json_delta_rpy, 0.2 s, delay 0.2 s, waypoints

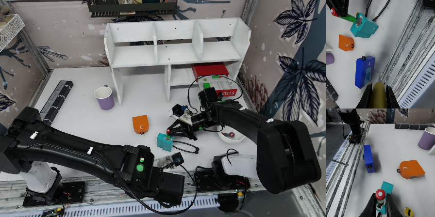R 158 -126 124, 1 89 -45, 100 -1 0, 13. L 13 -33 137, 53 -7 -85, -81 -35 -48, 19. Camera -227 -69 712, 65 -5 -76, -8 -100 -1

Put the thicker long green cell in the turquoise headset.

{"right": {"position": {"x": 2.0, "y": -0.1, "z": -7.8}, "rotation": {"roll": -1.0, "pitch": 2.8, "yaw": -0.5}, "grip": 0.00}, "left": {"position": {"x": 0.6, "y": -0.8, "z": 0.5}, "rotation": {"roll": -0.1, "pitch": 0.1, "yaw": 0.0}, "grip": 0.00}}
